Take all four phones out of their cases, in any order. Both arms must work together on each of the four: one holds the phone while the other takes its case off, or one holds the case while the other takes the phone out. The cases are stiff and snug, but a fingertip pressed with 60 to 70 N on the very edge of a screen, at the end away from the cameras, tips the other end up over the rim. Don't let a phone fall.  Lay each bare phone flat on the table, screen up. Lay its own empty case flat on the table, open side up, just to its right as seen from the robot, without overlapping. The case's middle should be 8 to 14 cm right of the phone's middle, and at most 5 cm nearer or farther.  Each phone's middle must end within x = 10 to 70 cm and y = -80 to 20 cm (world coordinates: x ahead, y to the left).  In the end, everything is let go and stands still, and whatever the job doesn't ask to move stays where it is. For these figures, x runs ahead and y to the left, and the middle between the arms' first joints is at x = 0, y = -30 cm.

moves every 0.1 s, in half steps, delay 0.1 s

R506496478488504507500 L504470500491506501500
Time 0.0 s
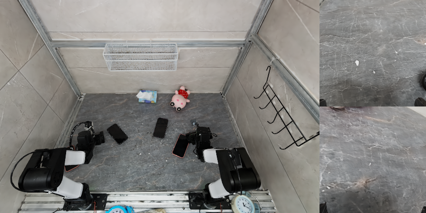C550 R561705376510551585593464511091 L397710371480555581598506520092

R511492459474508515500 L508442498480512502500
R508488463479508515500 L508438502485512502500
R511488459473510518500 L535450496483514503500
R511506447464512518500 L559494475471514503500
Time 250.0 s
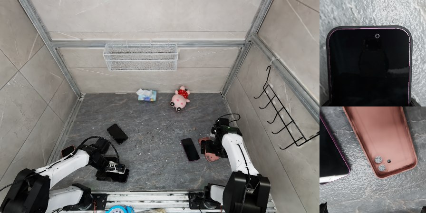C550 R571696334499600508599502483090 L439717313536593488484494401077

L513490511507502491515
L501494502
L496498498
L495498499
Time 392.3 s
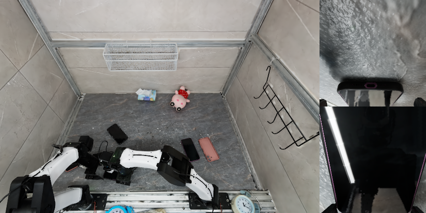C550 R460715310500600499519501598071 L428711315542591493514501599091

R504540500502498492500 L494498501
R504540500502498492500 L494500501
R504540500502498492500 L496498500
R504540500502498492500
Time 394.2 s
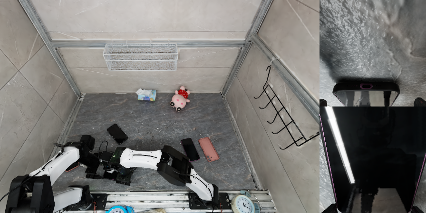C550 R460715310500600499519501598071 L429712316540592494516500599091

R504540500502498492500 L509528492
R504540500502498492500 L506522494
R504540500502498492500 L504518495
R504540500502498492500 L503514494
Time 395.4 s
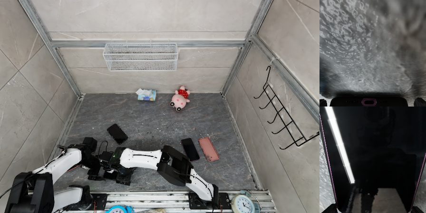C550 R460715310500600499519501598071 L430716315540592493515501599091

R504540500502498492500 L502500499499502498464
R504540500502498492500 L502500499499502498464
R504540500502496492500 L500500500502500499481
R504540500502496492500 L501500502502500499482
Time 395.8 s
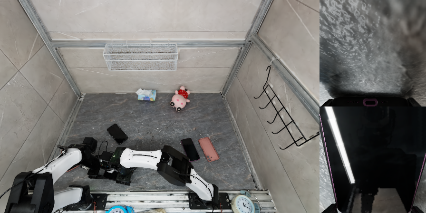C550 R460715310500600500519500598071 L430716315540592493515501599074

R504540500503496494500 L501498502502500499482
R504540500503496494500 L501500502502500499482
R504540500502496492500
R504540500502496492500
R504540500502496492500
R504540500503496494500
R504540500502496492500
R504540500502496492500
R504540500502496492500
R504540500502496492500
R504532500502496492500 L495504499500502504490
R504524500502496492500 L487508498498502508490
R502516499503496494500 L479512496498502513490
R498510501504496495500 L475516496498502517490
R498508501504496495500 L474516495498502517490
R498504501504496495500 L476514495498502517490
R498500501504496495500 L475514494497502515490
R498496501504498495500 L475514494497502515490
R497492499 L476514495497502515490
R497488499 L476514495497502515490
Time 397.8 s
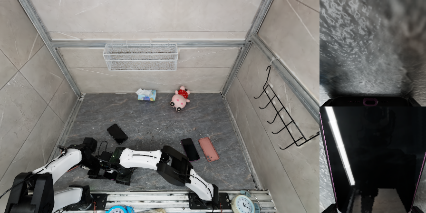C550 R460715310501600500519500598071 L430716315539592493515501599074

R497486499 L476512495498502517490
R496486500 L476512495497502515490
R494488501 L477512497497502515490
R494488501 L477512497497502515490
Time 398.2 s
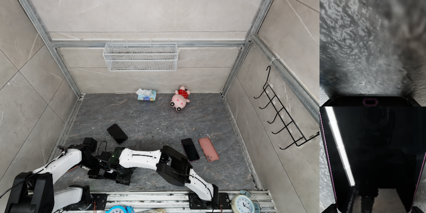C550 R460715310502600499519500598071 L430717315539592493515501599074

R494488501 L477512497497502515490
R494488501 L477512497497502515490
R494488501 L477512497497502515490
R494488501 L477512497497502515490
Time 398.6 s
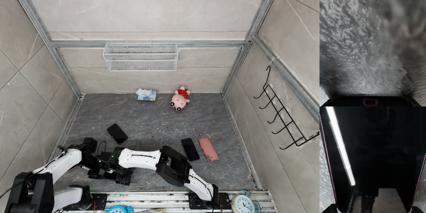C550 R460715310503600500519499598071 L430717315539592493515501599074

R494490501 L477512497497502515490
R494490501 L477512497497502515490
R502498499498500501505 L477512497497502515490
R505500497 L477512497497502515490
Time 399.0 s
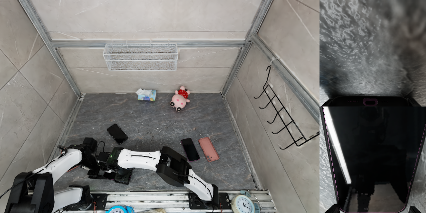C550 R458714310502600503517497598064 L430717315539592493515501599074

R500500500500500500500 L500500500500500500490
hold
L500498500
hold
R500496500500500500514 L497500499501500502519
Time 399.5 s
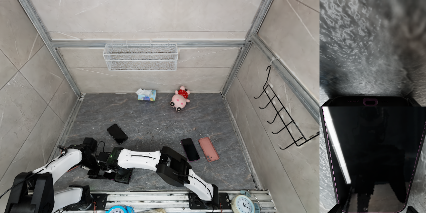C550 R458714310502600503517496599062 L430717315539592493515501599074

R500494500500500500511 L497500499501500502519
R502494499498500501505 L489482502501500502515
R505496497497500502500 L485462502
R507496496494502501500 L480454502502508499500
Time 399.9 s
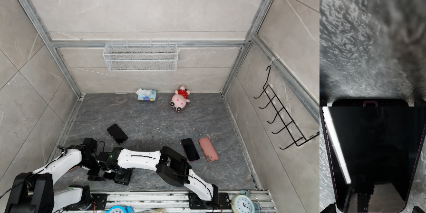C550 R458714310502600503517496599073 L429717315538592493515501599091

R509498495492502502500 L480450505505516497500
R510498494492502502500 L482462501508530493460
R512498493490502503500 L484472496511540491460
R509494495493502504500 L486478496515548489460
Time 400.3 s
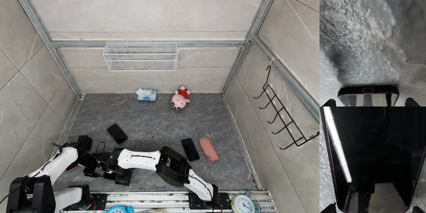C550 R460715309504600501516498599073 L425712316538592494524496597052

R506488499494502506500 L488480500516552488461
R502484499497502506500 L494482501519554489471
R502486499497502506500 L498482504521554488489
R502488499496502505500 L504482502522554487500
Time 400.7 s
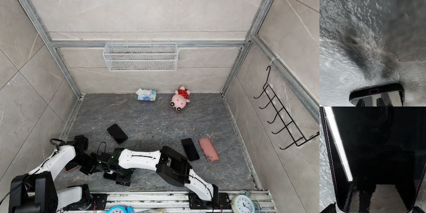C550 R460715309503600501516499599073 L422712316539592492543489589014

R502488499496502505500 L506484503521554485500
R502488499 L509484504523554484500
R502492499 L509484504523552484500
L510484506525552483500
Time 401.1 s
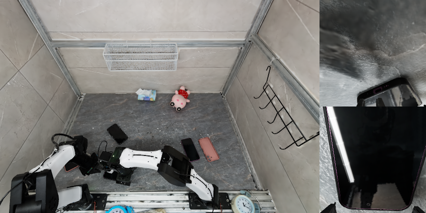C550 R460714309501600499517500599073 L422712315540591491564479574014

L511484503524550481500
L511486503524550481500
L513486502524550481500
L513488502525552483500
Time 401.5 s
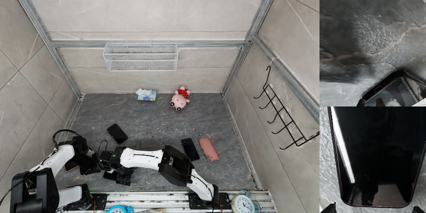C550 R460713309500600499517501598073 L421712315542590491579469553014

L513488502525552483500
L512490500525550483500
L512490500524550481500
L513494499524550481500
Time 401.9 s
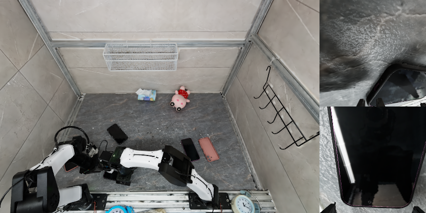C550 R460713309500600499517501598073 L421712315544589490588460525014

L515500498524550481500
L515504498526548480500
L513506499527544482500
L514504504523536484500
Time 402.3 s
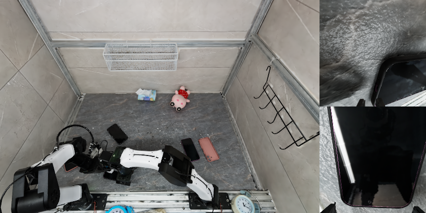C550 R460713309500600499517501598073 L422714314546588488589454499014

L513498506517522485500
L511494507509512488500
L511492507506506490500
L510490506504502491500
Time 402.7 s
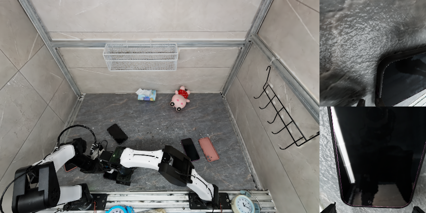C550 R460713309500600499517501598073 L422715314546588488587453488014

L510490506504500491500
L510490506504500491500
L510490506502500492500
L506492503501500495500
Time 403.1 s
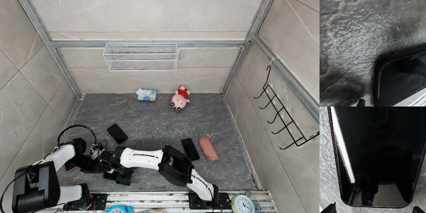C550 R460713309500600499517501598073 L423715314548587489586451487014

L504494502
L501496502
L501496502
hold
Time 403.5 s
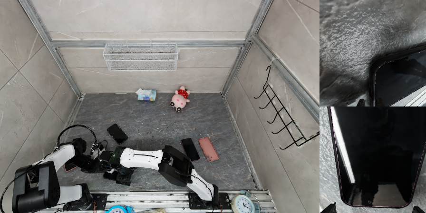C550 R460713309500600499517501598073 L423715314550586489585449487014

hold
hold
hold
hold
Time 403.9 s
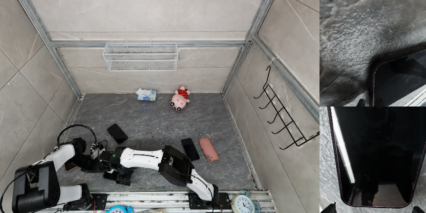C550 R460713309500600499517501598073 L423714315550586489585449487014

hold
R499500503500500500506 L502502496
R499502505500500500506 L506506494499498498500
R499502505 L509510495
R499504505 L510514494
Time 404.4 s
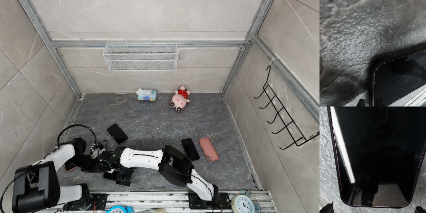C550 R460713309500600499517501598078 L423714315550586489585449487014

R499506503500500500494 L512518493
R498508501500500500494 L512522493
R498506501 L509518495
R500506500 L507514496
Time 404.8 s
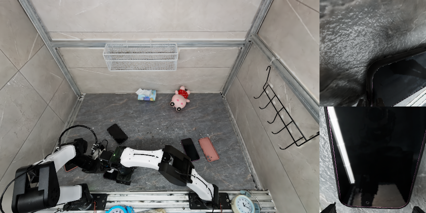C550 R460713310500600499517501598073 L424715314550586489585449488014

R500506500 L504512495
R500506500 L505510493
R500506500 L505510493
R500504500 L505510493
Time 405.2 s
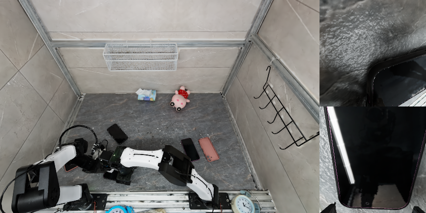C550 R460714310500600499517501598073 L425716315550586490585449488014

R500504500 L503508494
L501506497
hold
hold
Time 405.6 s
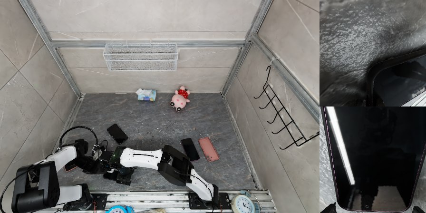C550 R460714310501600499517501598073 L425717314550586490585449488014

hold
R500498500500500500505 L496510498500502504500
R500498500500500500505 L493518495500502507500
L491522493501502509500
L490522492500504507500
R498498501500500500494 L488526491499504510500
